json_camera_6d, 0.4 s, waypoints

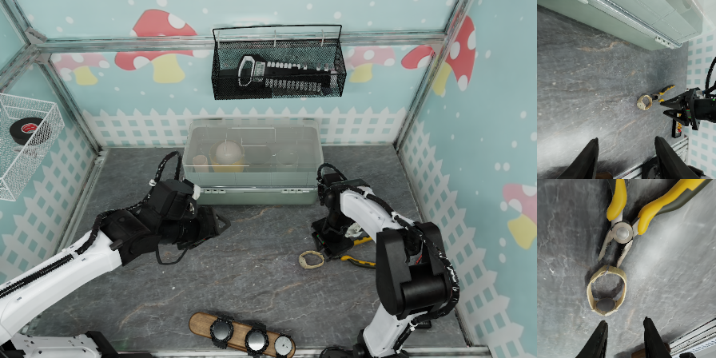R 152 201 871, -12 71 70, 49 65 -58, 31. L -122 118 765, 54 11 84, 79 -43 -44, 51. Camera 886, 0 -62 -78
{"right": {"position": [0.152, 0.201, 0.871], "rotation": [0.862, -0.271, 0.428, 0.491, 0.653, -0.576], "gripper": 0.031}, "left": {"position": [-0.122, 0.118, 0.765], "rotation": [-0.310, -0.895, 0.320, 0.785, -0.431, -0.445], "gripper": 0.051}}

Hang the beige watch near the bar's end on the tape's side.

{"right": {"position": [0.150, 0.240, 0.914], "rotation": [0.875, -0.260, 0.409, 0.469, 0.664, -0.582], "gripper": 0.031}, "left": {"position": [-0.122, 0.118, 0.765], "rotation": [-0.306, -0.898, 0.317, 0.787, -0.426, -0.447], "gripper": 0.050}}
